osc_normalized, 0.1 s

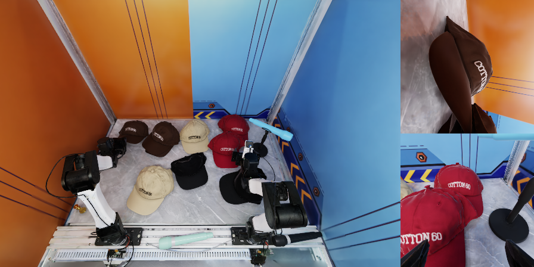R 391 -312 119, 94 -12 -32, -13 -99 1, 90. L 504 402 89, 93 -4 -36, 35 -10 93, 9. Camera -134 -64 891, 65 0 -76, 0 -100 0

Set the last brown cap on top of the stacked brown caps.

[0.000, 0.000, 0.000, 0.000, 0.000, 0.000, -1.00, 0.024, 0.002, 0.066, 0.010, -0.022, -0.007, 1.00]
